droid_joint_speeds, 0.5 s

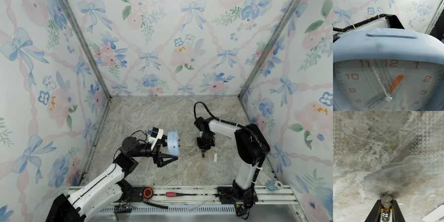R joints 28 108 69 -61 -5 28, 246 -163 21, -22 0 -98, -3 -100 1, 13. L joints -36 47 25 34 54 -30, 126 41 307, -3 -99 12, -94 6 35, 90. Camera -122 73 875, 63 0 -77, 0 -100 0

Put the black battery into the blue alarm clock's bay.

[0.01, -0.32, 0.10, -0.12, -0.18, 0.22, 1.00, 0.00, 0.00, 0.00, 0.00, 0.00, 0.00, 0.47]
